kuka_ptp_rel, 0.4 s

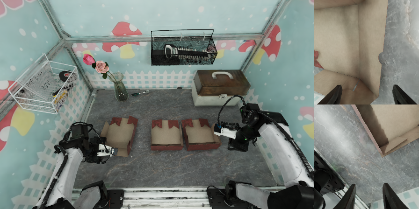R joints -7 73 67 -82 -5 -69, 201 -316 164, 3 9 -100, 87 -49 -2, 40. L joints 17 61 39 -52 13 113, 208 328 84, 32 -14 -94, -94 11 -33, 74. Camera -52 41 797, 62 0 -78, -1 -100 0

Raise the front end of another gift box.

R: PTP_REL {A1 0.16, A2 0.00, A3 0.04, A4 -0.03, A5 0.01, A6 0.16}
R: GRIP(39.8)
L: PTP_REL {A1 0.00, A2 0.11, A3 0.00, A4 0.00, A5 0.00, A6 0.00}
L: GRIP(73.7)
